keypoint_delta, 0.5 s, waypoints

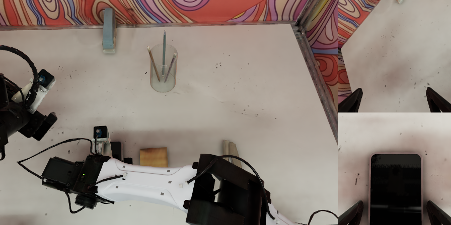R -135 709 204, -4 88 47, 100 0 9, 91. L -311 593 330, -1 71 70, 78 45 -45, 91. Camera 723, 3 88 47, 100 -4 0

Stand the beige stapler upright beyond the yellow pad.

R500498500499499505509497501 L500500500504502498497498502
